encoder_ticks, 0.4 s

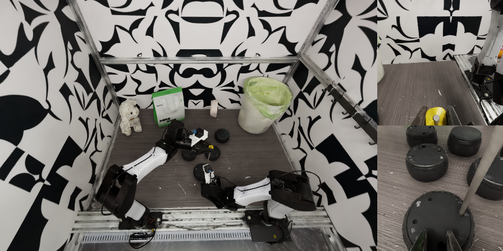R joints 76 94 30 19 49 35, 201 -13 57, 84 27 -48, 32 -95 2, 22. L joints -31 86 57 13 64 16, 245 -25 267, -14 -98 -13, -99 14 0, 22. Camera -129 98 898, 63 -3 -78, -2 -100 2
2910,3122,2394,2267,2606,2447,22,1694,3029,2695,2195,2782,2234,22

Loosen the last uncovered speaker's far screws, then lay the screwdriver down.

2909,3124,2380,2237,2586,2440,22,1674,3018,2667,2209,2709,2219,0
